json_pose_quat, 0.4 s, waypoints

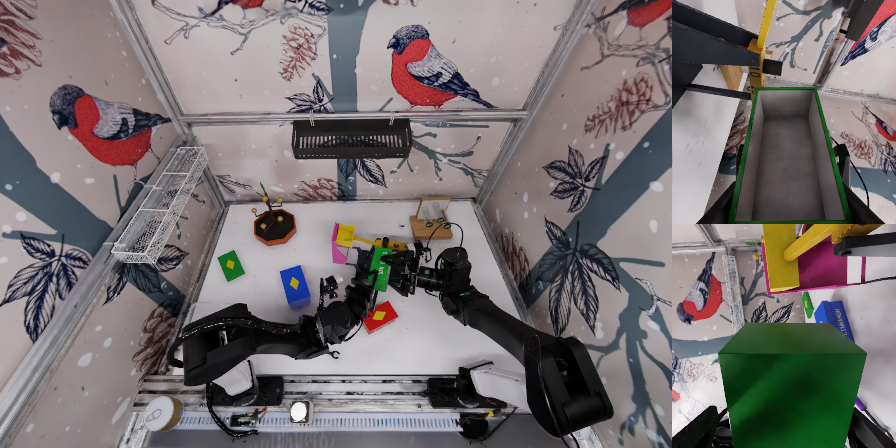R 275 -90 213, 34 93 -16, -12 -13 -98, 84. L 241 -56 208, 79 -61 -4, 13 10 99, 61. Camera -121 34 899, 64 2 -77, 1 -100 -2
{"right": {"position": [0.275, -0.090, 0.213], "rotation": [0.641, -0.745, 0.158, -0.090], "gripper": 0.084}, "left": {"position": [0.241, -0.056, 0.208], "rotation": [0.646, 0.619, 0.368, 0.253], "gripper": 0.061}}

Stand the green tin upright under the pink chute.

{"right": {"position": [0.246, -0.131, 0.203], "rotation": [0.638, -0.749, 0.159, -0.080], "gripper": 0.085}, "left": {"position": [0.231, -0.048, 0.210], "rotation": [0.644, 0.619, 0.364, 0.264], "gripper": 0.050}}
